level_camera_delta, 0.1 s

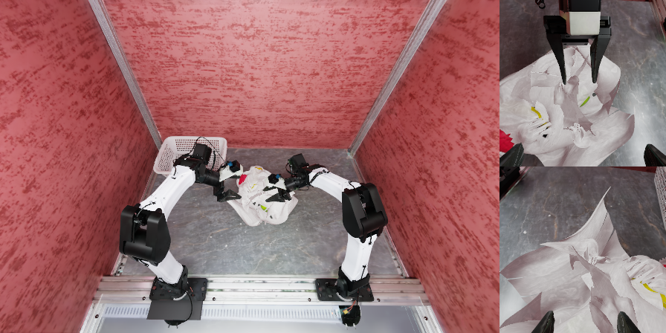R 87 745 461, -85 52 -12, -18 -7 98, 45. L -40 660 445, 82 57 6, 8 -1 -100, 90. Camera 883, 1 77 64, 100 -1 0

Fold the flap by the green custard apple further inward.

R510484491493501494499 L500500500500500500501
